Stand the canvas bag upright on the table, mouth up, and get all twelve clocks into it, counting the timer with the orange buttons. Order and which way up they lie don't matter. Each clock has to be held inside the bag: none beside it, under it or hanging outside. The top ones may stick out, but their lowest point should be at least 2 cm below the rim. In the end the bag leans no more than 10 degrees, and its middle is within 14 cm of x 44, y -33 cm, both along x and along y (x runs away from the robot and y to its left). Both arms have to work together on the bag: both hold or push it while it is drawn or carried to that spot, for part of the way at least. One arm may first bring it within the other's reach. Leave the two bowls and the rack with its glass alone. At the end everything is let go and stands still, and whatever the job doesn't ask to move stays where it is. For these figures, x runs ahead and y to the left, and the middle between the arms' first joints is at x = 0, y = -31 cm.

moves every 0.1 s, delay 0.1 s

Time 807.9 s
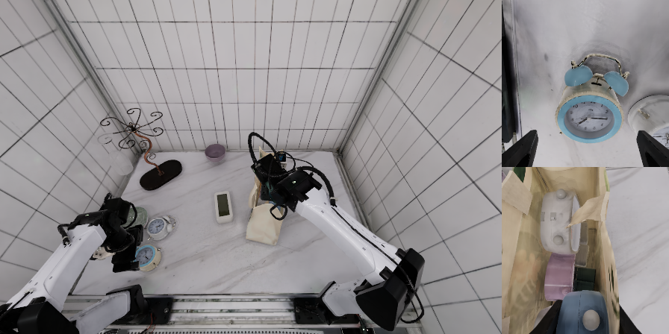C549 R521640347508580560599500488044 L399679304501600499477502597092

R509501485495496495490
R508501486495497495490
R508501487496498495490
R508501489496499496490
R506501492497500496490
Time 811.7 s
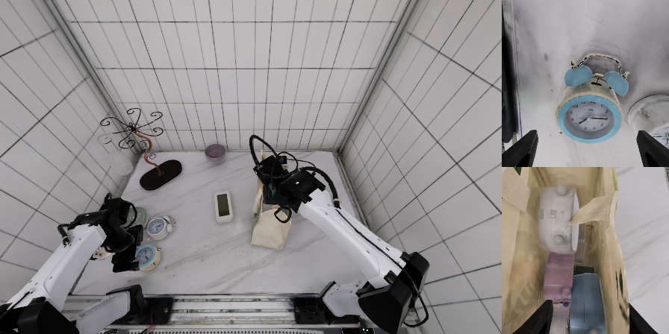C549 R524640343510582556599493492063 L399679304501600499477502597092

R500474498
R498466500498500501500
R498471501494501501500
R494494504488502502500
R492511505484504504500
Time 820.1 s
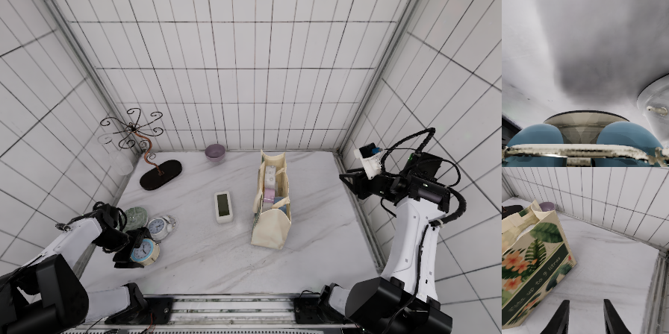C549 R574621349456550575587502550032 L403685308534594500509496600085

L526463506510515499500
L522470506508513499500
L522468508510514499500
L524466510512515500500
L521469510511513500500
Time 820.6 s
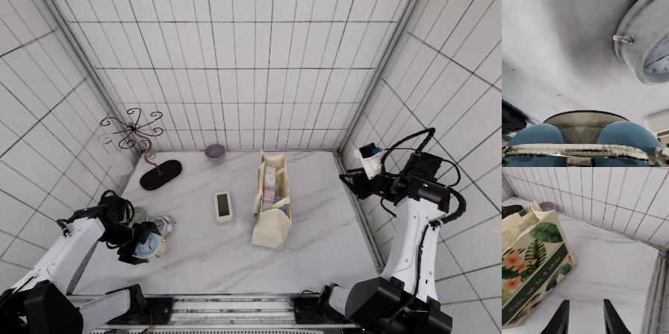C549 R574621349456550575587502549032 L412676310535593503527487595085

L522466511513514500500
L524465512514515500500
L520469510512513500500
L521466512514513499500
L523464513515515499500
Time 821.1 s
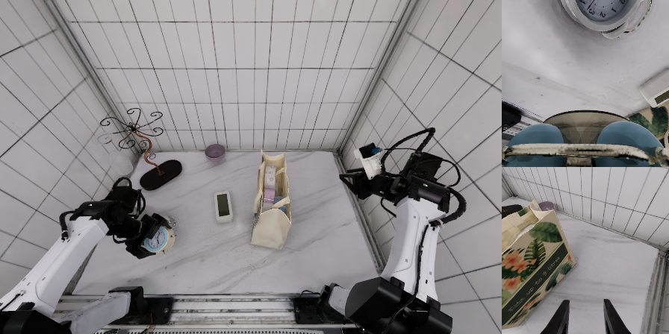C549 R574621349457550575587502549032 L422666313537592508545475585085

L520468512514513500500
L523464514516515499500
L524463514517516499500
L521466514515514499500
L522464515516514499500
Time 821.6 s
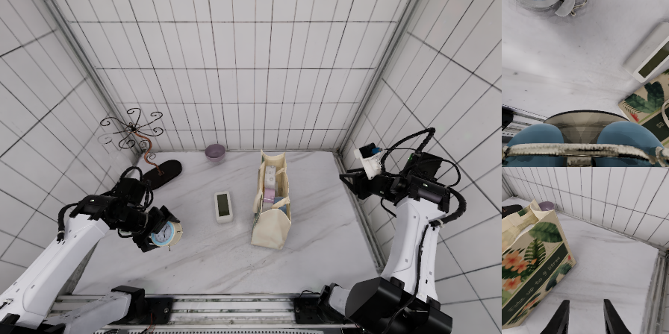C549 R574621349457550575587502549032 L431657316540591512560464571085

L524464516517516499500
L521469515515514499500
L522467517516515499500
L525465518518516499500
L523468517517514499500
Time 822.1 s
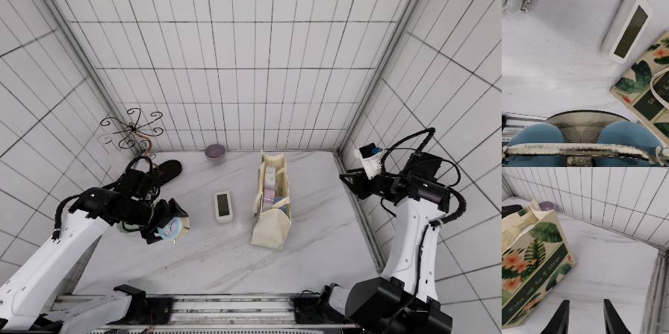C549 R574621349457550575587502549032 L441647319545588515573455552085

L524465518519515498500
L525463520520516498500
L522467519518514498500
L525464521520515497500
L527462521521517497500
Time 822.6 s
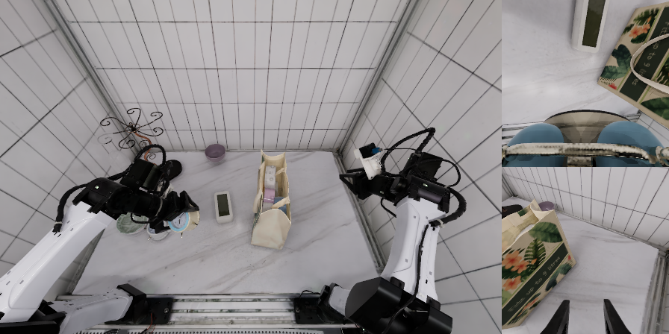C549 R574621349457550575587502549032 L449640322549586517579448533085

L523466519519514497500
L526463520521515496500
L529462519522517495500
L536457522524521494500
L539454523526523493500
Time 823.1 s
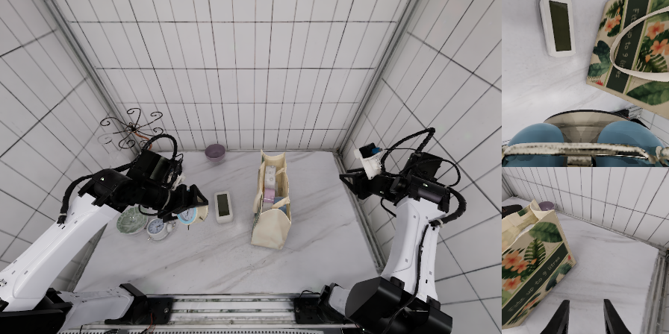C549 R574621349457551575587502549032 L458633325554582519582444509085

L540455523527523493500
L540456521527524493500
L540456521527524492500
L540457521527524491500
L541458520528524490500
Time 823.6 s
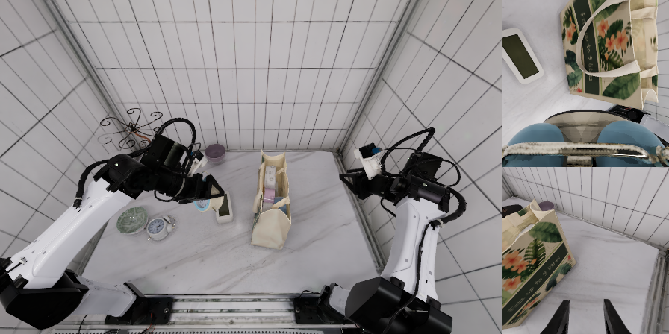C549 R574621349457551575587502549032 L471624331562576519578442475085

L541459519528524490500
L542459518529524489500
L542459518529524489500
L542461518529524488500
L542462518529524487500
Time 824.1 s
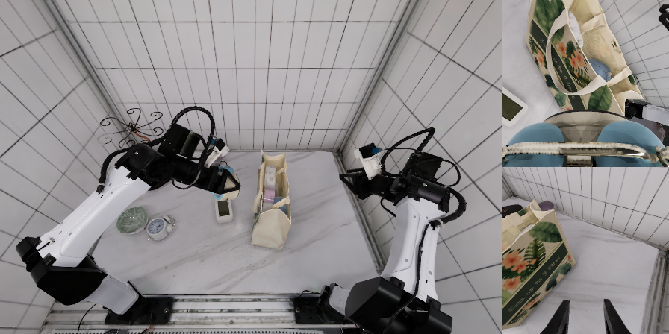C549 R574621349457551575587502549032 L485618337572568515563447443085

L542465517529524486500
L542466516529524486500
L543467515530524485500
L543467514530524484500
L542471514530524484500
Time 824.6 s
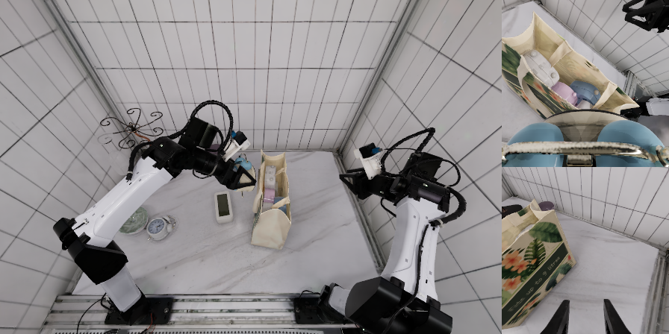C549 R574621349457551575587502549032 L498617342580559508540457419085

L542472514530524483500
L540475512530522483500
L536476510528520483500
L531474507525518484500
L522470506521513486500
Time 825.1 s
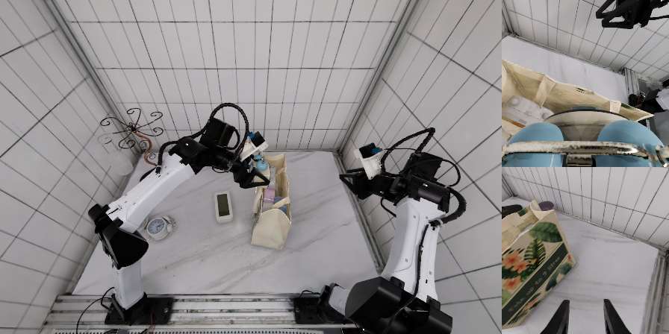C549 R574621349457551575587502549032 L512620347587550497512474404085

L519470505519511486500
L517472503518510487500
L518473503517509488500
L518476504516509488500
L517477504515508489500
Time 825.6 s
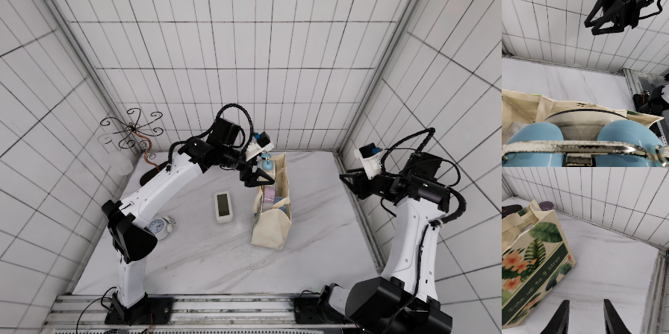C549 R574621349457551575587502549032 L516619349589545494503482402085

L518478503515509489500
L519479503515509488500
L517480502513508489500
L514479500512507490500
L513478500511506491500
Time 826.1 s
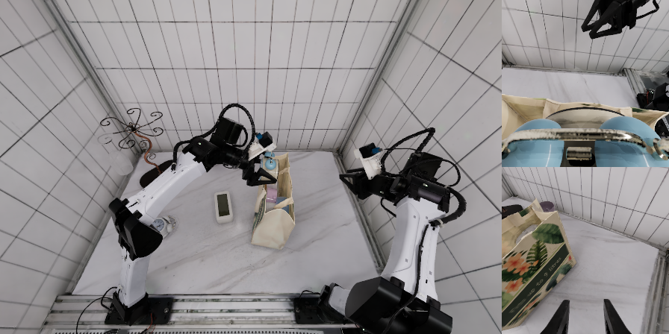C549 R574621349457551575587502549032 L518620350590543492498487401085

L512478500510505491500
L511479499509505491500
L510479498509504491500
L510480498508504492500
L508482499507503493500
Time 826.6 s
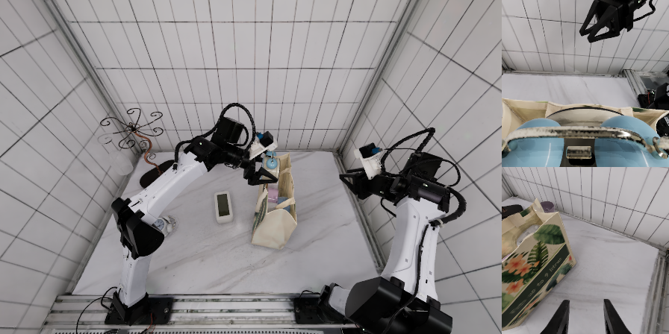C549 R574621349457551575587502549032 L519618350591541492495491401085

L505486499505502495500
L500493502502500498500
L496499506
L495501505500497501500
L496503504499498502500
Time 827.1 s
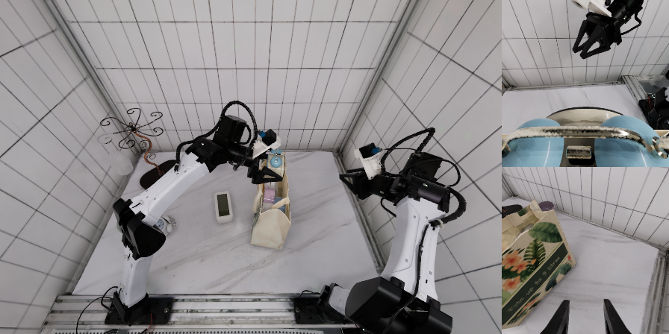C549 R574621349457551575587502549032 L523613348593535489490498401085

L497504503499498502500
L497504503499498502500
L497504503499498502500
L497504503
L498503502
L499502501
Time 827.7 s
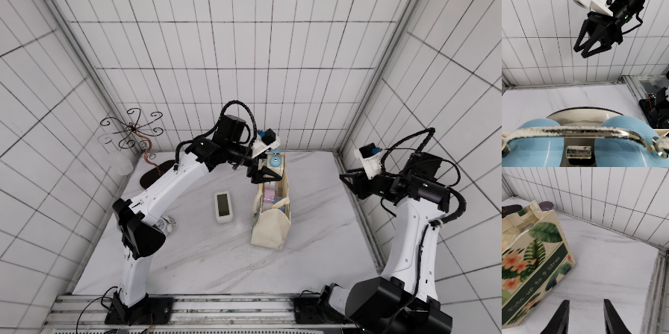C549 R574621349457551575587502549032 L522614349593535490490497401085

hold
hold
hold
hold
hold
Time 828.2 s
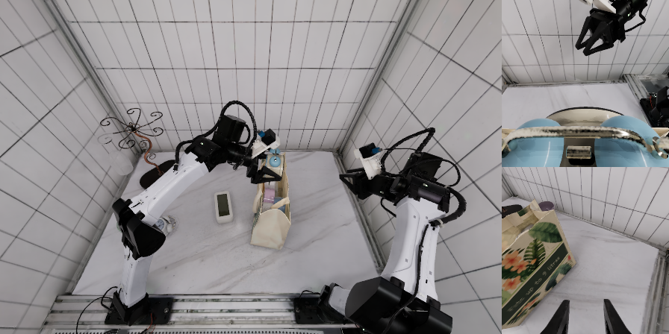C549 R574621349457551575587502549032 L522614349593536491492497400085

L500510499500502503500
L501520499501503506500
L501527499501504508500
L502532500501504509500
L501532500500503508500
L501528499501502507500
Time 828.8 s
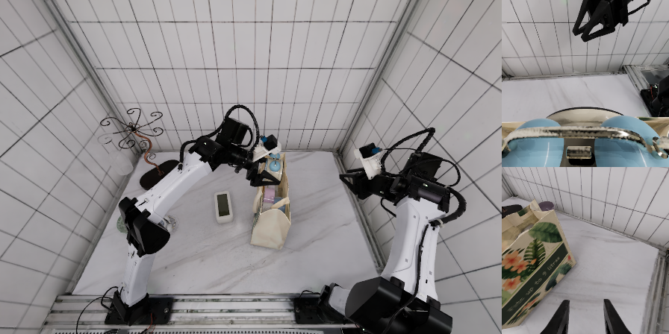C549 R574621349457551575587502549032 L521621350590543489489497401085

L501525498501501506500
L501527498500501506500
L501522498500501505500
L501513497500501503500
L500509498500500502506
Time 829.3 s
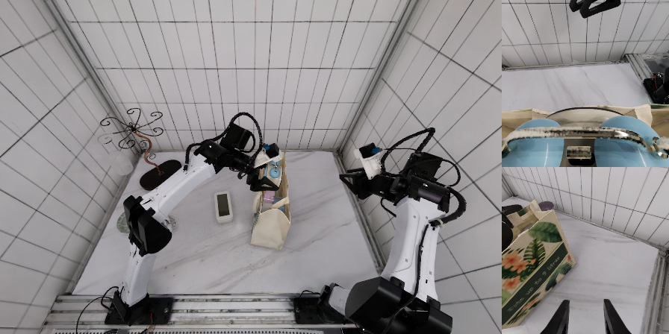C549 R574621349457551575587502549032 L521629350587548489488498401085

L500509498
L500507498
L499502498
L499501498
L499501498
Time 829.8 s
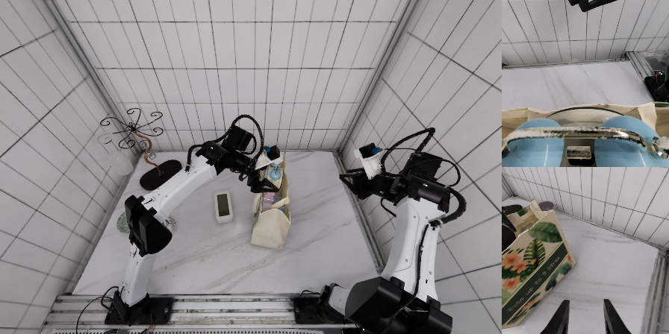C549 R574621350457551575587502549032 L522631350586549488488498401085

L499501498
L499500499499500501514
L498498499500500501508
L499497499500500500506
L499497499
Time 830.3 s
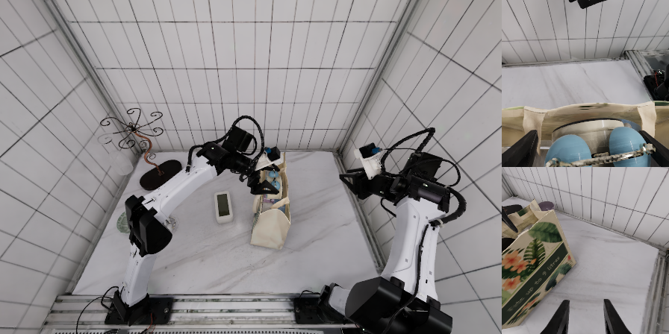C549 R574621350457551575587502549032 L522632349586550488488497401092

L500497500
L500497500
L500497500
L500497500
L500497500
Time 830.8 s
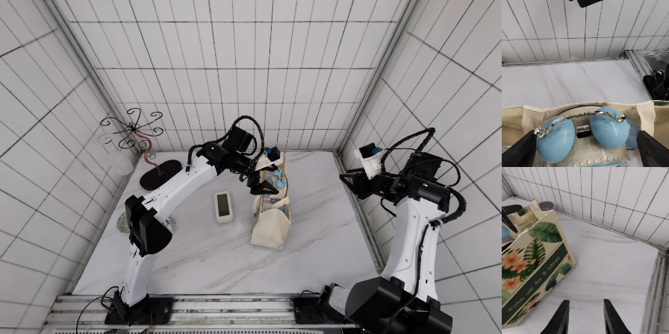C549 R574621350457551575587502549032 L522632349585550488488496401092

L500497500
L500497500
L500497500
L487493502
L473489504
L461487505
L455489504
L455500498496501503500
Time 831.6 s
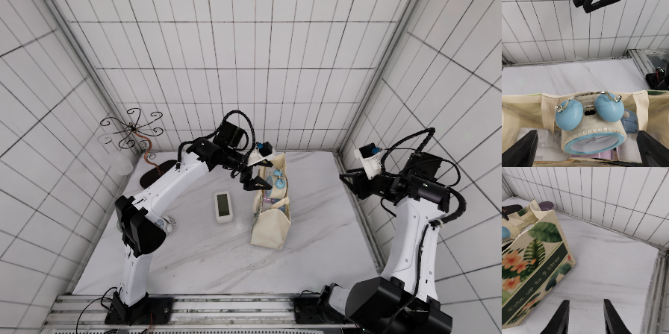C549 R574621350457551575587502549032 L512625353587550493491501400092

L456511493494501506500
L464517490493501507500
L464523488492499509500
L464527487492497511500
L460531488492495513500
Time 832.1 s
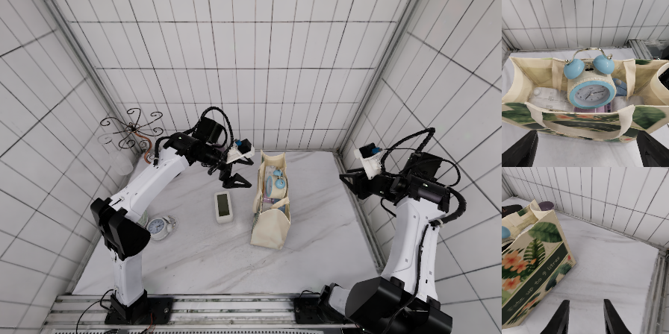C549 R574621350457551575587502549032 L496628351582556493494497400092

L469525493495496511500
L468526494495495511500
L466530493494494512500
L459535492493492515500
L468527494495494512500
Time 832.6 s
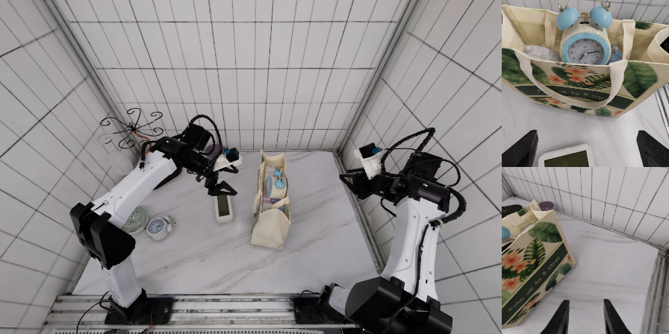C549 R574621350457551575587502549032 L483635348575566497502493400092

L467526494495494512500
L465529493494494513500
L458534491493492515500
L467528493494494512500
L467528492494494512500
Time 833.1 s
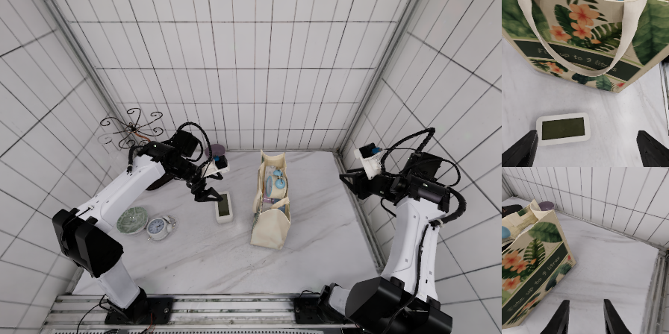C549 R574621350457551575587502549032 L470642347565576502513491401092

L465529491494494513500
L458533489492493515500
L466527491493494512500
L466527490493494512500
L464529489493494513500
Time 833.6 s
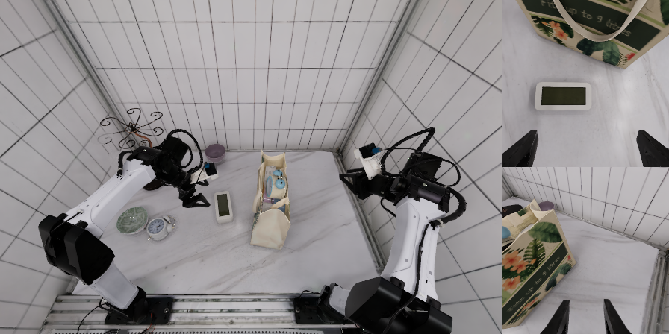C549 R574621350457551575587502549032 L459648346555583504521491403092

L458532488493493515500
L467527490493494512500
L466527489493494512500
L463528488493494513500
L457532487492492514500
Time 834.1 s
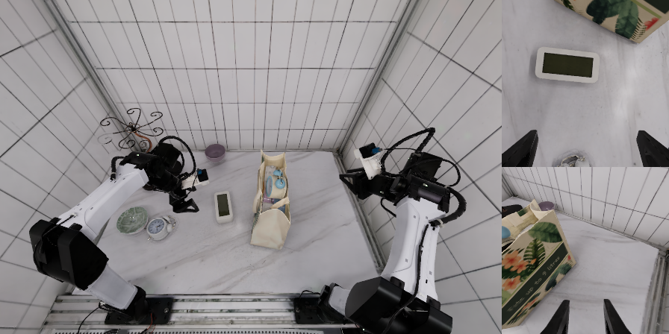C549 R574621350457551575587502549032 L446655344543590506530492405092

L466526489493494512500
L466526489493494512500
L464527488493494512500
L457531486492493514500
L467525488493495511500
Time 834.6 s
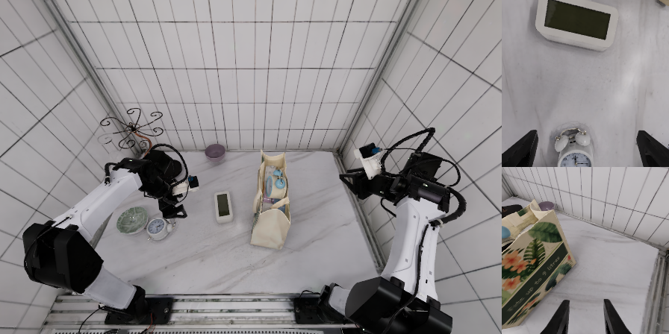C549 R574621350457551575587502549032 L433662342529595506540493409092

L467525489494495512500
L465526488494494512500
L460529486493493513500
L467525488493494511500
L471522489494495510500
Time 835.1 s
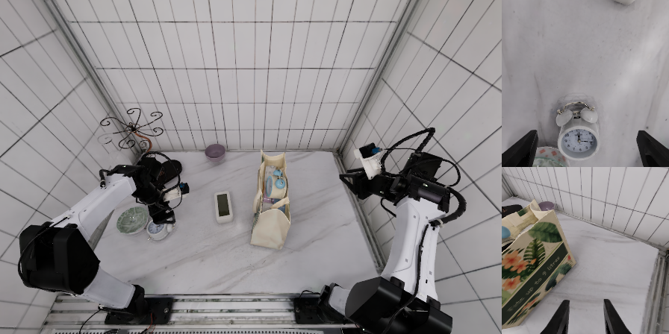C549 R574621350457551575587502549032 L419670340515599504548496413092

L475520490494496509500
L476520488494496509500
L479518488494496508500
L482517488494497506500
L485515489494497505500
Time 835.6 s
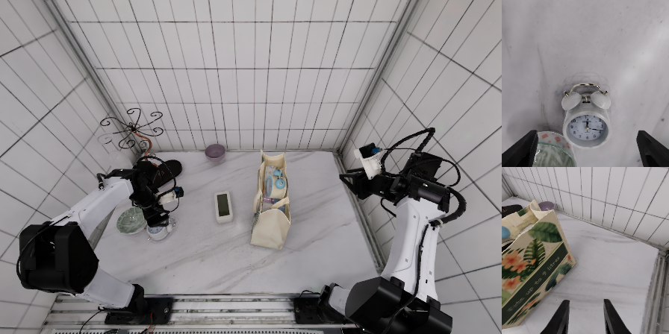C549 R574621350457551575587502549032 L411674339506600504553500415092

L487514489494498504500
L488515489494498504500
L489515488493498504500
L489515487493498504500
L491514488493498503500
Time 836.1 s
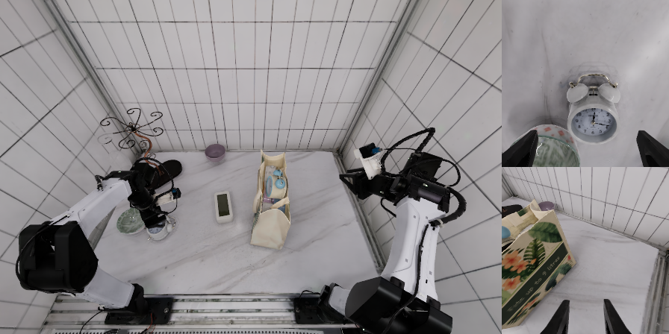C549 R574621350457551575587502549032 L407676339501600504555503416092

L493514488493498502500
L496512488493499501500
L497512488493499501500
L497512488493499501500
L498512488493499501500
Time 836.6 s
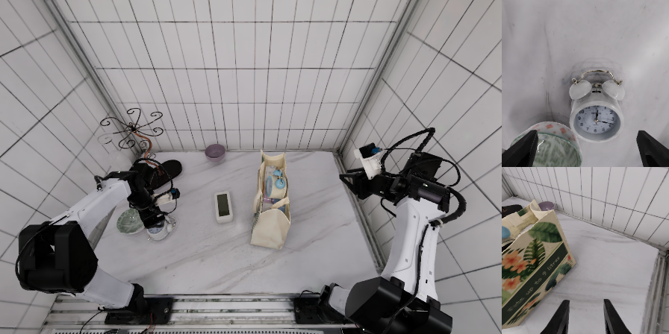C549 R574621350457551575587502549032 L406676339499600504556504417092

L498511489494499500500
L499508492495499500500
L499506494496500500500
L500504496497500500500
L500502497
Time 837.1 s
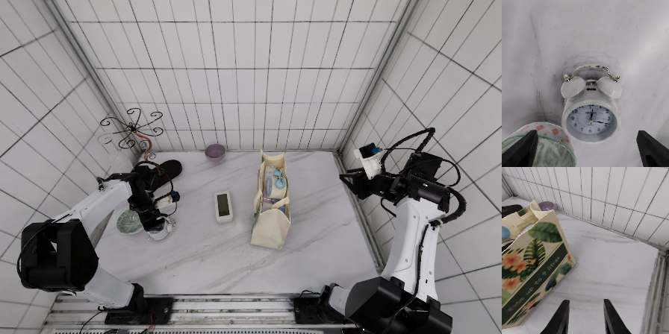C549 R574621350457551575587502549032 L405679337499600499556500417092

hold
hold
hold
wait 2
L499501499496502506500
L497503496492504513500
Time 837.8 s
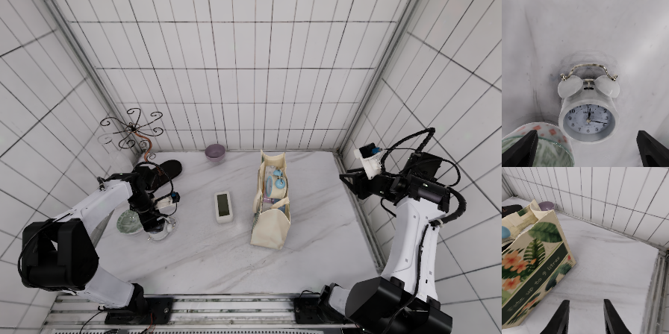C549 R574621350457551575587502549032 L405679336498600498556499417092

L496503496489506519500
L496499498489507522500
L494504499492505520500
L492511498493504518500
L492523498496502513500
